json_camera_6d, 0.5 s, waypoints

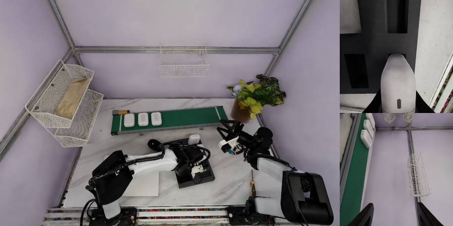R 246 62 807, -79 -48 39, 2 -65 -76, 61. L 72 308 807, 17 61 77, 21 75 -63, 27. Camera 887, 1 -64 -77
{"right": {"position": [0.246, 0.062, 0.807], "rotation": [-0.617, 0.591, -0.520, 0.015, -0.651, -0.759], "gripper": 0.061}, "left": {"position": [0.072, 0.308, 0.807], "rotation": [0.962, -0.274, -0.001, 0.212, 0.745, -0.632], "gripper": 0.027}}

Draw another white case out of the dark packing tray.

{"right": {"position": [0.240, 0.066, 0.805], "rotation": [-0.596, 0.600, -0.534, 0.014, -0.657, -0.754], "gripper": 0.060}, "left": {"position": [0.079, 0.210, 0.736], "rotation": [0.942, -0.227, -0.246, 0.111, 0.906, -0.409], "gripper": 0.012}}
